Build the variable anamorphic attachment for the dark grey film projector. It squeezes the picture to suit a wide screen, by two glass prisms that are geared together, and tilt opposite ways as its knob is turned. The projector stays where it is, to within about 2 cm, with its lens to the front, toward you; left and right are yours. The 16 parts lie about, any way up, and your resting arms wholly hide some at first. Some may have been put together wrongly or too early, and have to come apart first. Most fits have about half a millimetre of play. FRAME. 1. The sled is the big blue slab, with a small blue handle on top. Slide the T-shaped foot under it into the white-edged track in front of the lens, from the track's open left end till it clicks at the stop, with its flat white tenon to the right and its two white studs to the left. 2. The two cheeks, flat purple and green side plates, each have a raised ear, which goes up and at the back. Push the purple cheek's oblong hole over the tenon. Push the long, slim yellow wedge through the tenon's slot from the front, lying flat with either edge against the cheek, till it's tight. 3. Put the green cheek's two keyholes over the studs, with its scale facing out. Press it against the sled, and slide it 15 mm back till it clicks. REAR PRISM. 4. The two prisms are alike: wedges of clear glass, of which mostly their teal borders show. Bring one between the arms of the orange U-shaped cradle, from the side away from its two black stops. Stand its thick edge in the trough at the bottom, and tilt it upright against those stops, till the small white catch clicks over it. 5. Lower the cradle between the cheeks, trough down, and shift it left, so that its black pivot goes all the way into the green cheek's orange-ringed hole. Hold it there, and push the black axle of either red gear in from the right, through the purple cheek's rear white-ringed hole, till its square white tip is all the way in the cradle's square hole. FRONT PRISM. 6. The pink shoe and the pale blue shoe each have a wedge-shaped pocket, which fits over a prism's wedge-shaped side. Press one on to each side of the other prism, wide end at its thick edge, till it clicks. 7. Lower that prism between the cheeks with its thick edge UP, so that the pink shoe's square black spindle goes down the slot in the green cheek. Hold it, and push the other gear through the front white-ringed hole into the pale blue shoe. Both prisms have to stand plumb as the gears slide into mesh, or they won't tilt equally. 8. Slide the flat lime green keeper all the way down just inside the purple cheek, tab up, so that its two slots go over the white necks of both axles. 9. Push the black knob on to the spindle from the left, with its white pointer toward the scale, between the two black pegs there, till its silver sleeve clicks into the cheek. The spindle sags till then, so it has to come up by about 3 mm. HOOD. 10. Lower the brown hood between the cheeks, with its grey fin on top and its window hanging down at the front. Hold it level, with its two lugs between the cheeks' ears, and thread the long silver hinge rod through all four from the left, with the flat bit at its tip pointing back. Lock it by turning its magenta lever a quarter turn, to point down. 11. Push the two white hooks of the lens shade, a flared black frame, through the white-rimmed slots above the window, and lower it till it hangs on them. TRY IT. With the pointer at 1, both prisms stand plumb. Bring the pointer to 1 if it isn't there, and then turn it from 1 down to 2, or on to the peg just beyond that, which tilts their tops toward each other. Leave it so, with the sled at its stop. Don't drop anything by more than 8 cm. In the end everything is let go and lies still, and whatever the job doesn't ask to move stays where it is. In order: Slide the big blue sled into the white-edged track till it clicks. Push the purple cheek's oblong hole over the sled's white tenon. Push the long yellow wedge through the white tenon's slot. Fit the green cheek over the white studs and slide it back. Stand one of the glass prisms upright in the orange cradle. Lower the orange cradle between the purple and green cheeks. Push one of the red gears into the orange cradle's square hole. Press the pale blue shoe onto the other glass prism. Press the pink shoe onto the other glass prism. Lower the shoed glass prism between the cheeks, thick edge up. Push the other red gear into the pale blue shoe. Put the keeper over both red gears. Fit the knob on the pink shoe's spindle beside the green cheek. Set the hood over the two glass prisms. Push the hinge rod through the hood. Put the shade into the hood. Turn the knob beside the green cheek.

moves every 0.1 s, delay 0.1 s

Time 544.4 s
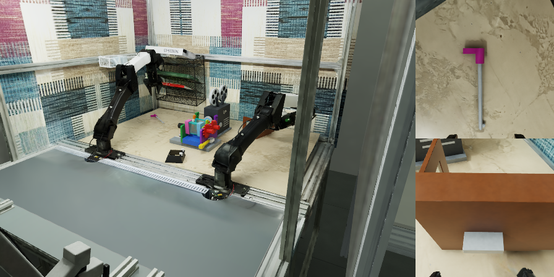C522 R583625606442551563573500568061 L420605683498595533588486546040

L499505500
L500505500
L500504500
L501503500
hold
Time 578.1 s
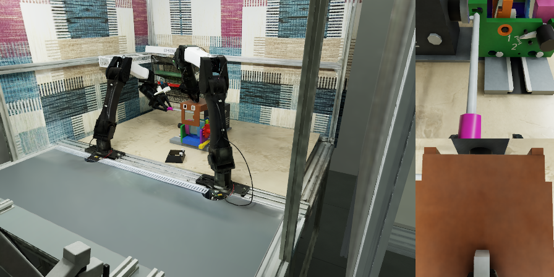C522 R489588583522589539588499453010 L450612628575551458451501413037

R503494507506502499490
R503488507507502500490
R504488506507502499491
R504488505506502499491
R505488505506502499491
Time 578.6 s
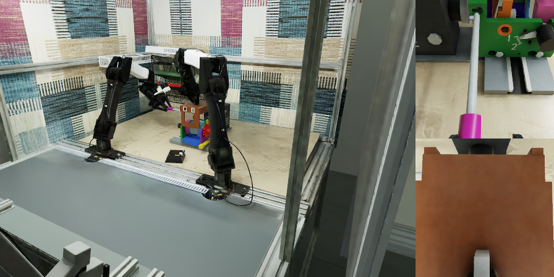C522 R489591584522589539588499452010 L450612628575551458451501413037

R504488504505501499491
R503489503505501500491
R502490501504501500491
R501491501503500501491
R501494500
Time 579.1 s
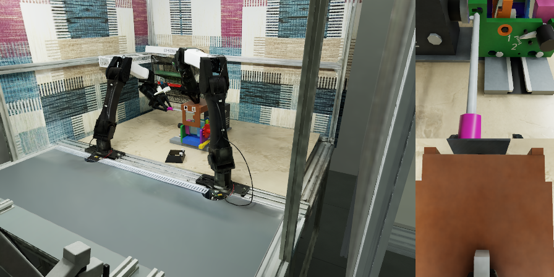C522 R490589585524588542587499451010 L450612628575551458451501413037

R500497500
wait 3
R499502501
R498504501
R497506501
R497508500
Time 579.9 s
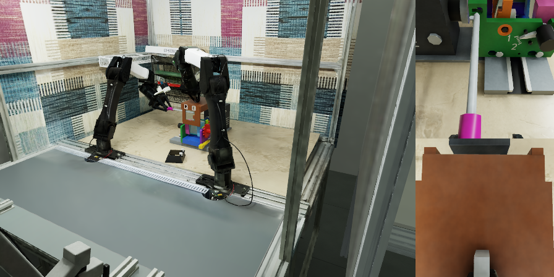C522 R490588585523587544587501451010 L450612628575551458451501413037

R498512499
R499515497
R499517497497500499490
R499516498
R499518499
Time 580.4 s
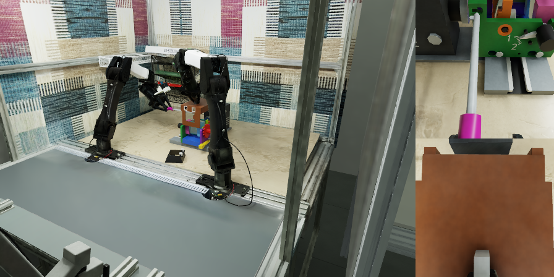C522 R490590585523587544587501451010 L450612628575551458451501413037

R500521498
R500521498
R500518498
R500515499
R500514499
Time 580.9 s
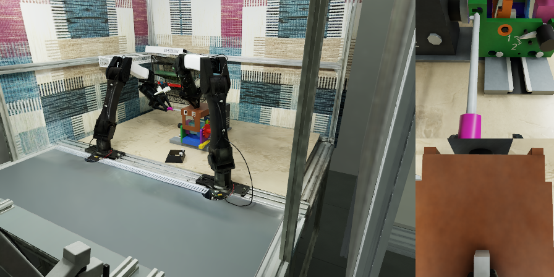C522 R490595585524587543587500451010 L450612628575551458451501413037

R500514499
R500515499
R500514498
R500511498
R501508498
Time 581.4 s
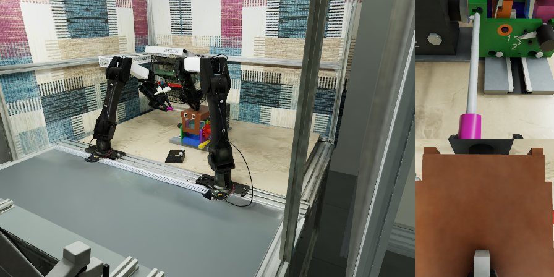C522 R490598585524587543587500451010 L450612628575551458451501413037

R501506498
R501506498
R500506498
R500505498
R501503498
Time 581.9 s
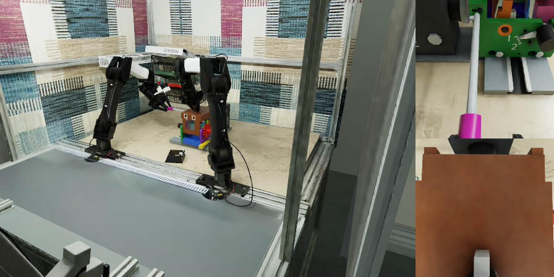C522 R490600585524587543587500451010 L450612628575551458451501413037

R500502499
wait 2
R499501499
R497501498
R497501498
R497501498
R497501498
R497501498
R498501498
R499501499
hold
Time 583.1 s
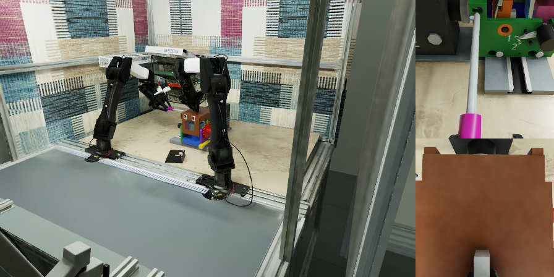C522 R489600585524587543587500451010 L450612628575551458451501413037

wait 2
R501502500
R502504501
R502506501
R502508501
R502508502
R502507502
R502507503
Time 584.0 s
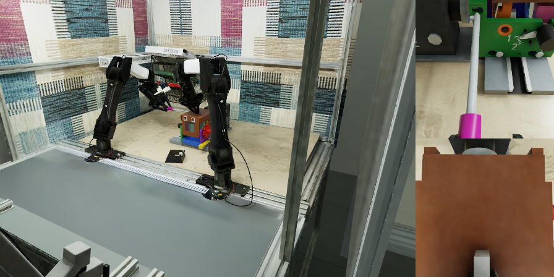C522 R489602584524588542587499451010 L450612628575551458451501413037

R502508502
R502509502
R502509502
R502508503
R502507503
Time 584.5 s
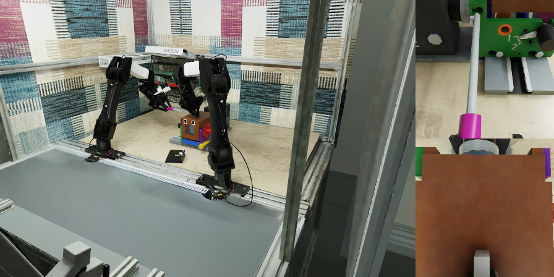C522 R489606584524588541587499451010 L450612628575551458451501413037

R502504503
R503502503
R503499503
R503499503
R503498503
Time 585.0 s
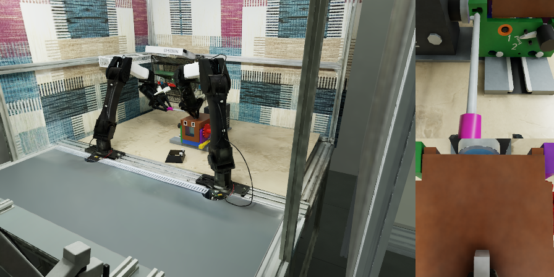C522 R489608584524588541587499451010 L450612628575551458451501413037

R503499503
R502498503
R501498502
R500498502
R500498502
R501498502
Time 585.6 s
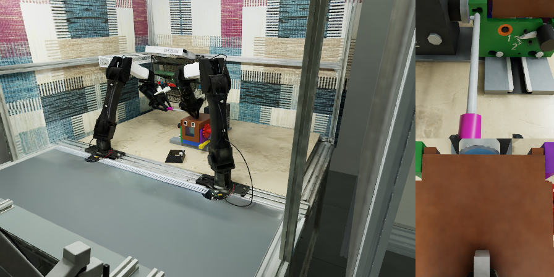C522 R489608584524588541587499451010 L450612628575551458451501413037

R501498502
R501498502
R500498502
R500498502
R500498502
R500498502
R500498502
R501498503502500499490
R501498503
R501498503
R501498503
R501498503
R501498503
R501498503
R501498503
R501498503
R501498503
R501498503
R500498502
R500498502
R501498502
R501499502 L502501498
R501499502 L504501497
R501498503 L506502496500501501490
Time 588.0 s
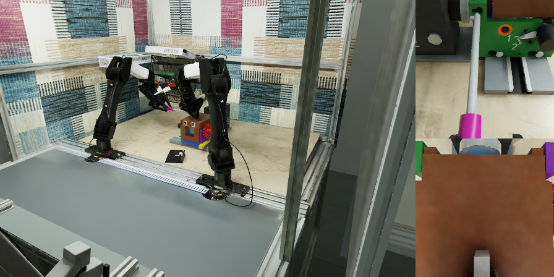C522 R489608584523588542588500452010 L450612628575551458451501413037

R502498504 L508503495
R502498504 L506502496
R502498504 L503502498
R502498503 L501502499
R502498504 L501502499
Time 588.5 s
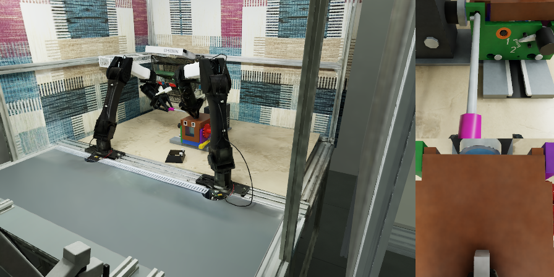C522 R489608584523588542588500452010 L452612627574551457450500414037

R502498503 L501502499
R501498503 L500502499
R501498503
R501498503
R501498503
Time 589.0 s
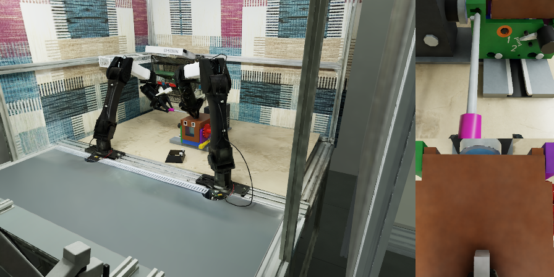C522 R489608584523588542588500452010 L452613627574551457450500413037

R501498503 L501498499
R501498503 L500497499
R501498503 L500497500
R501498503 L500496500
R501498503 L500497500
R501498503502501499490 L500497500
R502498504 L500497500
